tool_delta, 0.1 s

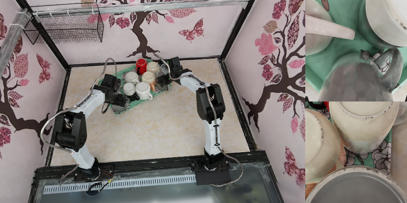R 54 864 662, -40 77 51, 79 1 61, 93. L -229 873 500, 8 94 33, 97 0 -23, 93. Camera 956, -2 87 49, 100 2 0

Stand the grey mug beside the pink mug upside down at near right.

R503503506498501501500 L499498510501502500500
